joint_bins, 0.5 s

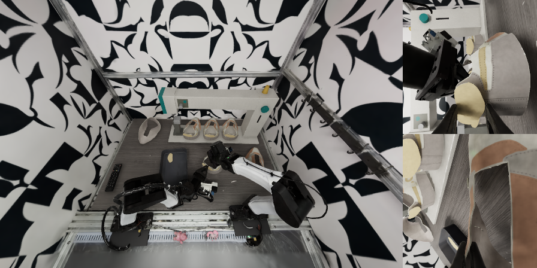R joints 32 78 43 -15 4 95, 310 -129 101, 58 27 -77, -69 -33 -64, 5. L joints -71 118 36 80 -37 90, 222 -92 104, 80 -60 -5, -2 6 -100, 32. Camera -71 -41 802, 62 -5 -78, -7 -100 1

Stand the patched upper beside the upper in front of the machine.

131 127 126 128 122 130 0 111 107 124 95 108 114 60
